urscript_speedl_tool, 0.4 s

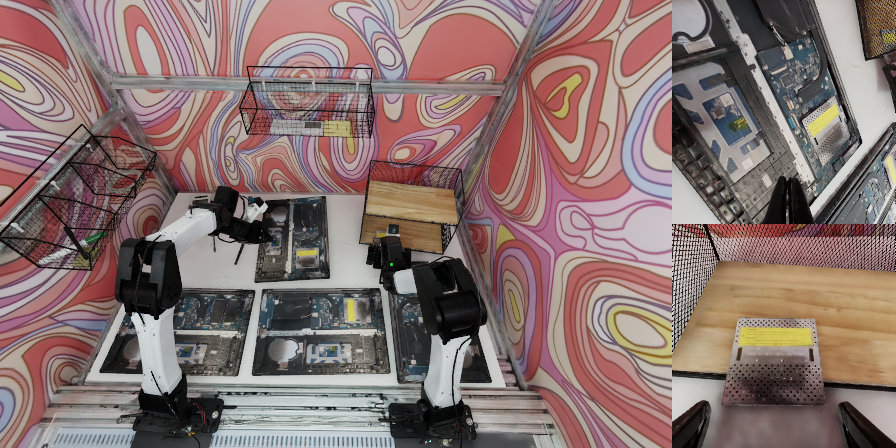R 181 821 561, 9 58 81, 99 0 -11, 93. L -214 760 565, 63 74 22, 76 -54 -36, 0. Camera 846, 0 77 64, 100 -1 0

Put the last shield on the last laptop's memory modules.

speedl(in_tool([-0.001, -0.001, 0.027, 0.00, 0.00, 0.00]), a=5) # right
rq_move(1) # right
speedl(in_tool([0.000, 0.000, 0.000, 0.00, 0.00, 0.00]), a=5) # left
rq_move(255) # left
